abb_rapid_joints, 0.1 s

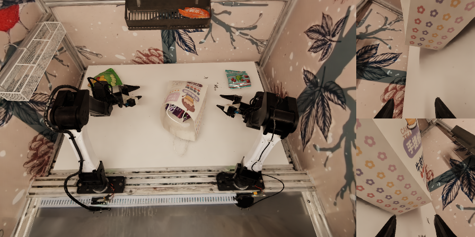R joints -19 108 34 53 -79 -73, 367 -253 109, 49 87 -8, 57 -25 78, 50. L joints 1 116 52 44 60 84, 449 167 100, 48 -85 -20, -46 -5 -89, 50. Camera -182 -43 855, 52 0 -85, -2 -100 -2
T_ROB_R: MoveAbsJ [-18.7,108.1,34.5,53.2,-78.6,-72.6], vmax, fine, tool0;
T_ROB_R: g_MoveTo 49.8;
T_ROB_L: MoveAbsJ [1.4,116.4,51.7,43.6,60.0,84.1], vmax, fine, tool0;
T_ROB_L: g_MoveTo 50.0;

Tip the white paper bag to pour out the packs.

T_ROB_R: MoveAbsJ [-15.9,119.8,39.0,64.8,-77.0,-75.5], vmax, fine, tool0;
T_ROB_L: MoveAbsJ [-4.2,127.4,61.2,53.0,71.5,73.0], vmax, fine, tool0;
T_ROB_L: g_MoveTo 50.4;
